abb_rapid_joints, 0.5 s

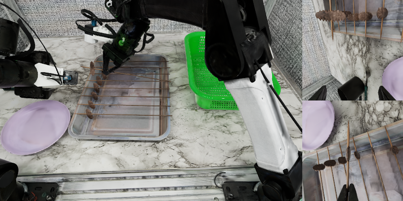R joints 41 131 120 -59 -33 -20, 331 107 129, -13 59 -79, 89 -27 -35, 1. L joints -16 51 37 -30 -8 84, 275 250 158, 73 -7 -68, -68 10 -73, 67. Camera -124 -39 500, 66 2 -75, 0 -100 -2
T_ROB_R: MoveAbsJ [41.1,130.8,120.0,-58.6,-32.9,-20.1], vmax, fine, tool0;
T_ROB_R: g_MoveTo 1.3;
T_ROB_L: MoveAbsJ [-15.8,51.1,37.3,-30.1,-8.3,84.5], vmax, fine, tool0;
T_ROB_L: g_MoveTo 67.1;

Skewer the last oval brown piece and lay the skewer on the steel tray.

T_ROB_R: MoveAbsJ [42.2,128.6,116.3,-56.0,-31.8,-19.9], vmax, fine, tool0;
T_ROB_R: g_MoveTo 0.0;
T_ROB_L: MoveAbsJ [-5.0,61.8,50.6,-59.9,-4.8,80.2], vmax, fine, tool0;
T_ROB_L: g_MoveTo 67.9;
